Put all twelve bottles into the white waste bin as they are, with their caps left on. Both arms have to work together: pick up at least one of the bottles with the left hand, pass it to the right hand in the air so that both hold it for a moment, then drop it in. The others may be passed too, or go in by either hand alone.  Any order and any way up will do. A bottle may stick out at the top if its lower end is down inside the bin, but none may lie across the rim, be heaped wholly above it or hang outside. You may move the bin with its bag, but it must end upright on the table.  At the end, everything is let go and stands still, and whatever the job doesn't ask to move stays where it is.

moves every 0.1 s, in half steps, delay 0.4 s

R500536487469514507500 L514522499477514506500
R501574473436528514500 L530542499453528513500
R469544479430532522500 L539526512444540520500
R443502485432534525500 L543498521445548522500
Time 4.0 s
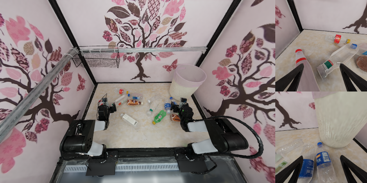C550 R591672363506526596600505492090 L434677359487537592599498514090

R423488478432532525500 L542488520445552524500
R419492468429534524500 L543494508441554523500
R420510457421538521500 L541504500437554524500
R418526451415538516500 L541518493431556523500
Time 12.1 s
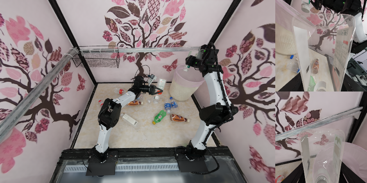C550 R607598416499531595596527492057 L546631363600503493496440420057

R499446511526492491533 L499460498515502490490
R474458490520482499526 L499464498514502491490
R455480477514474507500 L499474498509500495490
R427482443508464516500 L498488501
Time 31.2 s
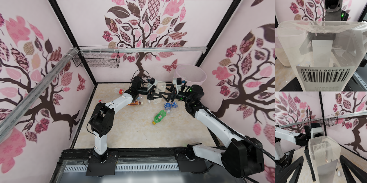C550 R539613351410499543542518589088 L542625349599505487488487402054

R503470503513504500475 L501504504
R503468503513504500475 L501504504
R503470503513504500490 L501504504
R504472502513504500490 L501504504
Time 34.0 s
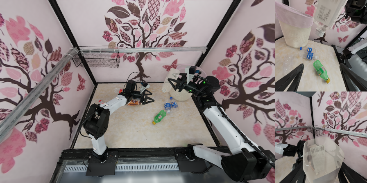C550 R554587358425490565565501576060 L526639351598519500507465407089

R607534624450542499490 L402522503469446523500
R613536627454542501490 L402522503471446521500
R621570644457544502490 L399522503471446521500
R629600660458544503490 L398524501471446521500
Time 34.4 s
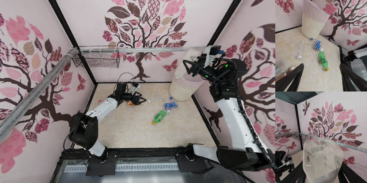C550 R572563368444486582583497556060 L509642351592533521536455418089

R631660672457542504490 L396524503471444521500
R629700676455540506490 L395524501471444521500
R609720648455532506490 L392524501471444521500
R588714622463524505490 L388526502472444520500
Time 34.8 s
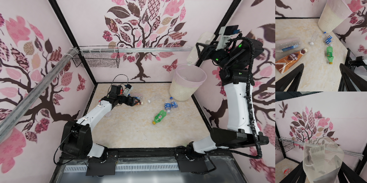C550 R591549383469485594595497531060 L494648351577552538563449441089

R558686587465512505490 L386522503474444522500
R535656564470504504490 L386518506477444522500
R515620547474496503530 L385514509477446522500
R504606536475492505530 L383510516477444522500
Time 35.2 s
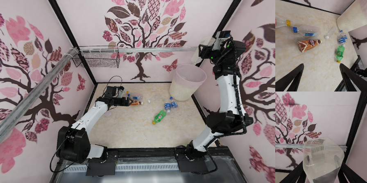C550 R611565404494493600600501506060 L478656351555570545583452472089

R495636519457496514524 L382516520477444522500
R492676506441502523500 L380522518474444522500
R472700466423508532500 L381526515472444520500
R452694426414512540500 L379524517474444522500
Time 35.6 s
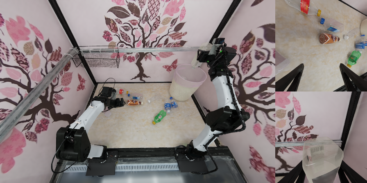C550 R618574409503495600600501498076 L461663350531585543593464504089

R418666381413512543500 L387524517475448520500
R400646357415512544500 L397524517477452519500
R397662349410512545500 L415520516483462514500
R398686354406514546500 L429518514486468511500
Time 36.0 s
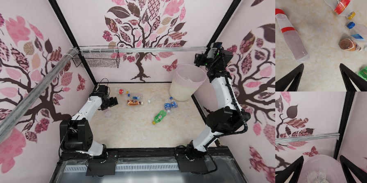C550 R620585407510509599599506489088 L443669351509594532591480535089

R402720365400514546500 L446512513492476506500
R402736371398516543500 L461508516495482504500
R403740375398516540500 L476500515501488502500
R404732374401518537500 L484494516504490499500
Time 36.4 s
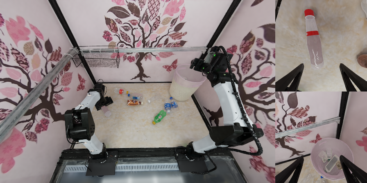C550 R605588387514530594596520480088 L428676352493598517583497556089

R407726374404520535500 L490488516507492499500
R410720375407522532500 L491488518509494498500
R413718375410524530500 L491488518509494498500
R414714377411526527500 L492488519509496498500
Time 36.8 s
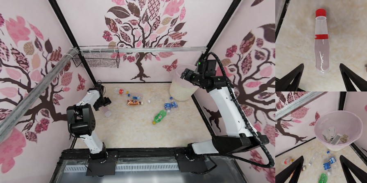C550 R590608373510559580590529467088 L423679352488599510579503561089

R415714378410526522500 L494490518509496498500
R413714382408526521500 L497492515506498498500
R419708383406524515500 L500498510
R429696382408522511500 L504500507
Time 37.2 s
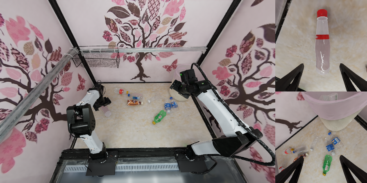C550 R575631361505580560582531452088 L422679352488599510578503562089

R446666387417518506500 L503502503
R460646388423516501500 L503502500
R476620395433510498500
R487602402439506496500
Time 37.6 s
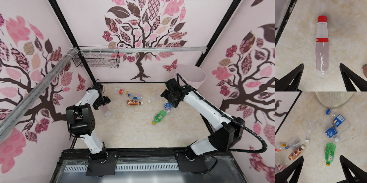C550 R560654353500593537573525437088 L421677354488598512577502564089

R502584408445504493500
R511570413450504492500
R517564414451502491500
R518562415451500491500
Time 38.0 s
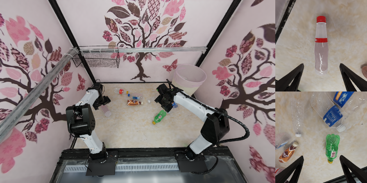C550 R552668348498598522569517429088 L422677355489598513577501564089

R518562412451500491500
R518562412451500491500
R519554419454500491500
R516532435465500492500
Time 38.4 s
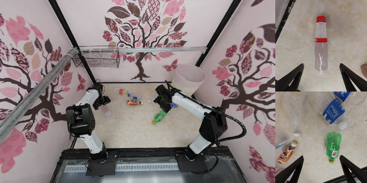C550 R550670348497598520567517428088 L422677355489599513577501564089

R515510452475500495500
R514502463483500496500
R514500473488500495500
R512500483493500495500
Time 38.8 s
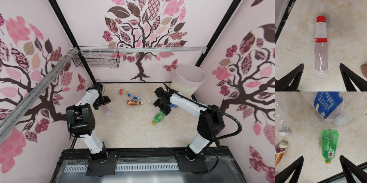C550 R551677342499600508567507426088 L422677355489599513577501564089

R510498490
R505498496
R503496500
R501496504
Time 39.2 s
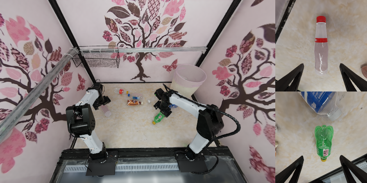C550 R552678338499600500567501426088 L422677355489599513577501564089

R501496504
R501496504
R501496504
R501496504
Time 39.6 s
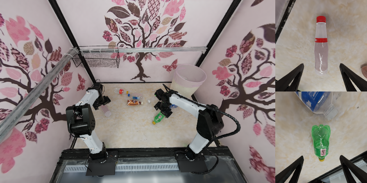C550 R553678336501600498567498426088 L422678354489599513577501564089

R501496504
R501496504
R500496503
R500496503
R500498503
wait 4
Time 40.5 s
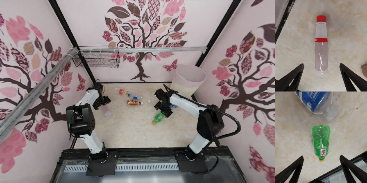C550 R553678336501600499567499426088 L422678354489599513577501564089

R497530505503498503500 L496526514506500501500
R492562509507498505500 L490552526510498502500
R494584508505498503500 L488578526507498502500
R492588509504500502500 L486588524
R490578510501500502500 L488576520504500502500
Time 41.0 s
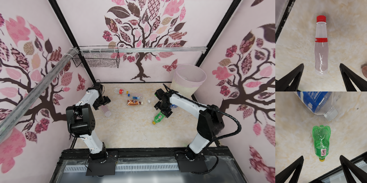C550 R553678337501600500567499426088 L422678354489599513577501564089

R494576508 L491562518504500502500
R497562503496498498500 L493540516503500500500
R499548498 L495530512
R497532500496498498460 L496516508503500500460
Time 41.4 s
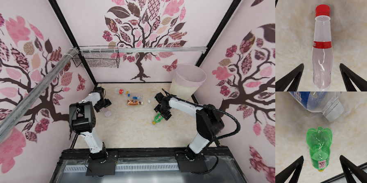C550 R553689336500600501567500426088 L421691354489599511577501564089

R499524498496500498460 L498508507503500500460
R499520498495500497468 L499504506503502500463
R499520498495500497482 L499502506500502500482
R500520497495498497483 L501502504500500500484
